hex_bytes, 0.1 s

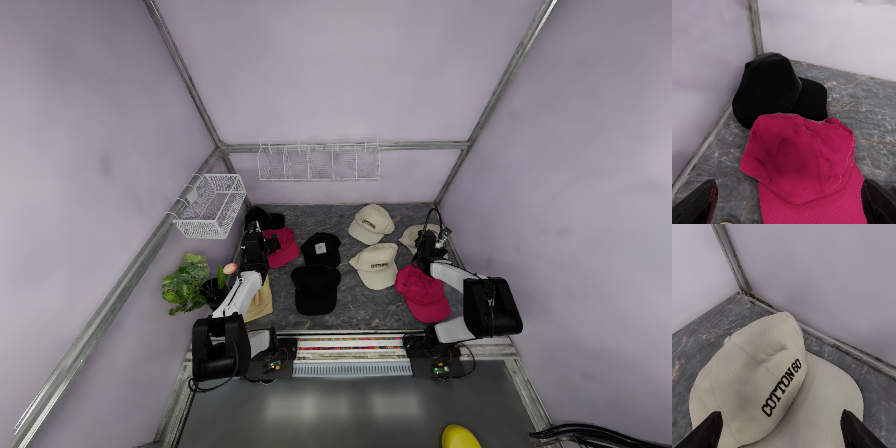R 445 743 500, 61 42 67, 68 16 -72, 80. L -320 698 482, -30 46 84, 94 0 34, 91. Camera 872, 0 77 63, 100 0 0

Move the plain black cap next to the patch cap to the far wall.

7BF7857768527EC7BB1C082B7F67CD7E97BC7FA000
